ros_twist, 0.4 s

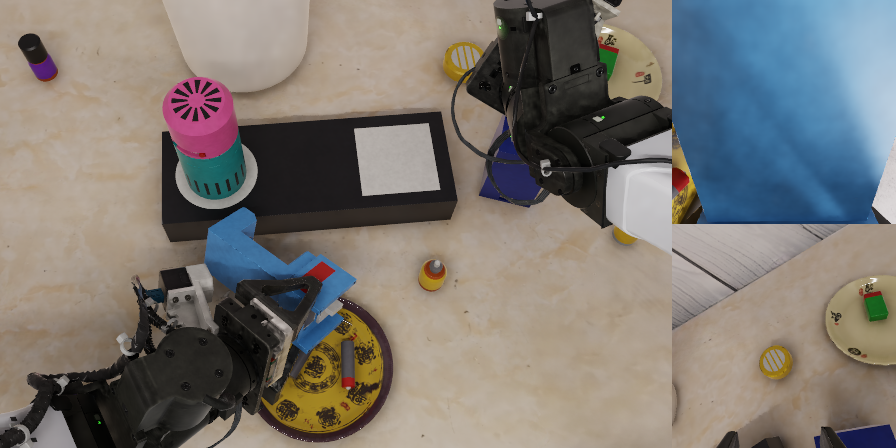R 434 -197 183, 81 -12 -58, -37 -87 -33, 43. L 210 18 86, 64 -64 -43, 40 -20 90, 64. Camera 3 -2 745, 41 -2 -91, -1 -100 2

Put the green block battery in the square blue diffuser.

right_twist: {linear: {x: 0.064, y: -0.076, z: -0.065}, angular: {x: -0.14, y: 0.18, z: 0.00}}
right_gripper: {position: 0.043}
left_twist: {linear: {x: 0.000, y: 0.000, z: 0.003}, angular: {x: 0.00, y: 0.00, z: 0.00}}
left_gripper: {position: 0.023}
